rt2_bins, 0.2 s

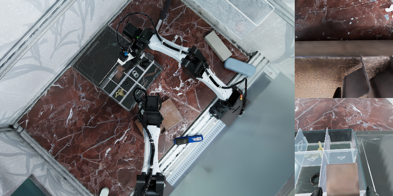R 517 -68 82, -1 91 -41, 100 1 -1, 49. L 232 32 72, -3 2 -100, -26 -96 -1, 3. Camera 265 17 1157, 5 -5 -100, -74 -67 0

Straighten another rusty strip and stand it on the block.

0 128 128 128 128 128 128 126 128 128 128 129 129 128 255
